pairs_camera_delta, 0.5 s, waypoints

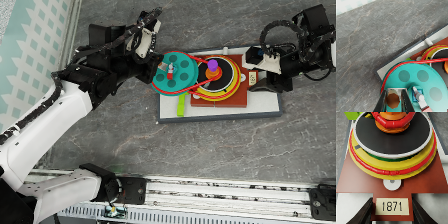R 234 -89 692, -58 21 79, 8 -95 31, 50. L -32 -145 663, 52 -36 77, 81 49 -32, 16. Camera 712, -20 -31 -93

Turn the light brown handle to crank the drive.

R: position x=+0 y=+0 z=+0 grip=-41 | L: position x=+4 y=-5 z=+0 rotation rx=+0.2 ry=+0.8 rz=+0.8 grip=-16
